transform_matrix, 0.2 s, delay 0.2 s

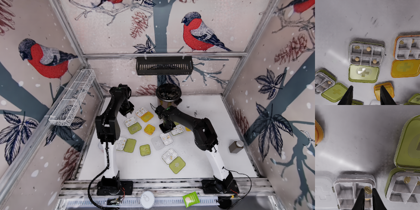R 345 -14 36, 2 0 -100, 46 -89 1, 10. L 446 269 121, 4 -1 -100, 65 -76 3, 36. Camera -118 50 887, 65 0 -76, -1 -100 -1
right matrix: 0.889 0.458 0.017 0.345 0.458 -0.889 -0.001 -0.014 0.014 0.009 -1.000 0.036; gripper: 0.010
left matrix: 0.761 0.647 0.039 0.446 0.648 -0.762 -0.011 0.269 0.022 0.034 -0.999 0.121; gripper: 0.036

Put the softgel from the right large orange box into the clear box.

right matrix: 0.889 0.458 0.012 0.340 0.458 -0.889 0.008 -0.014 0.015 -0.001 -1.000 0.045; gripper: 0.002
left matrix: 0.762 0.647 0.037 0.446 0.648 -0.762 -0.011 0.269 0.021 0.033 -0.999 0.121
